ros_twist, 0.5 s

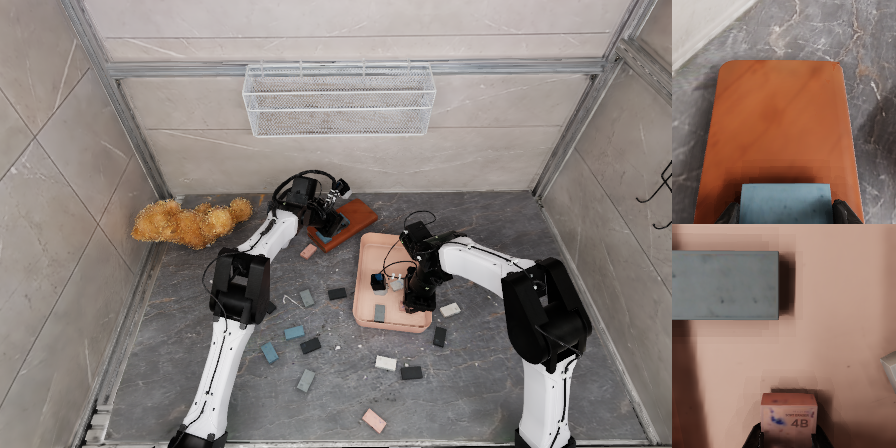R 351 -126 23, 2 15 -99, 99 -15 0, 23. L 610 46 48, 45 -60 -66, -79 -61 1, 44. Camera -122 55 885, 65 0 -76, -1 -100 -1

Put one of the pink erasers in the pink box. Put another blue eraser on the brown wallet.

right_twist: {linear: {x: -0.001, y: 0.000, z: -0.001}, angular: {x: 0.00, y: 0.01, z: 0.00}}
right_gripper: {position: 0.044}
left_twist: {linear: {x: -0.003, y: 0.001, z: -0.006}, angular: {x: 0.01, y: 0.03, z: 0.01}}
left_gripper: {position: 0.033}
